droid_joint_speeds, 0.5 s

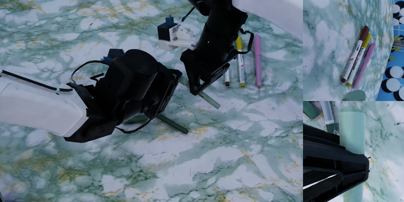R joints 36 120 101 -78 -17 -19, 280 -45 95, -26 18 -95, 76 -57 -31, 10. L joints -49 94 35 31 -12 -96, 302 0 91, 70 -53 -48, 38 -29 88, 17. Camera -109 9 707, 49 5 -87, 10 -100 0

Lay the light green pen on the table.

[0.00, 0.00, 0.00, 0.02, 0.01, 0.00, 1.00, 0.00, 0.00, 0.00, 0.01, 0.00, 0.00, 0.59]
